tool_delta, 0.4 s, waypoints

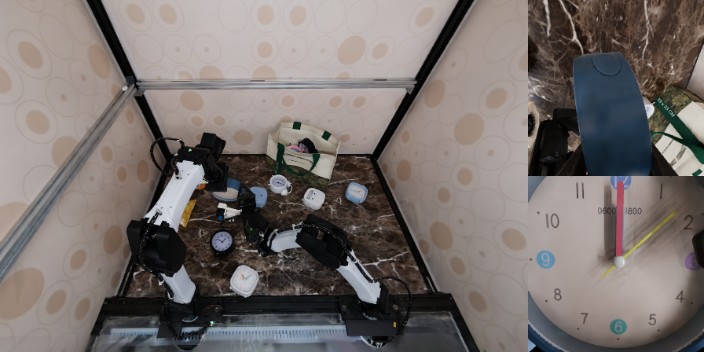R -79 711 507, -25 -12 96, 10 -99 -10, 78. L -142 654 500, 19 92 34, 5 -35 94, 45. Camera 882, 1 77 64, 100 -1 0

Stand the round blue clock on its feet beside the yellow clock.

R500501500500500500515 L500500500500500500455
